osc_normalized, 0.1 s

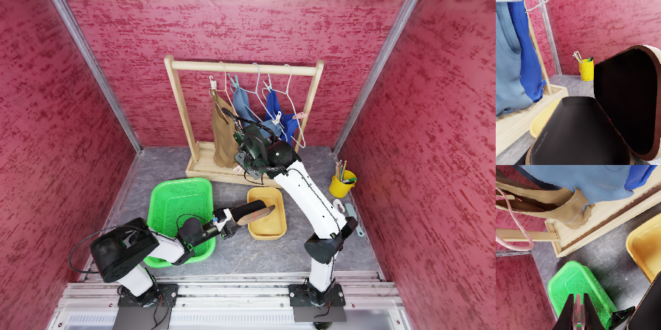R 353 -38 351, 63 22 -75, -44 -69 -57, 12. L 238 -16 166, 48 -88 3, -87 -47 -15, 61. Camera -120 -26 899, 64 -3 -77, 0 -100 3

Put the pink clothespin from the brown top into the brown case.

[-0.048, -0.032, -0.110, 0.065, 0.215, -0.031, 0.89, 0.000, 0.000, 0.000, 0.000, 0.000, 0.000, -0.04]
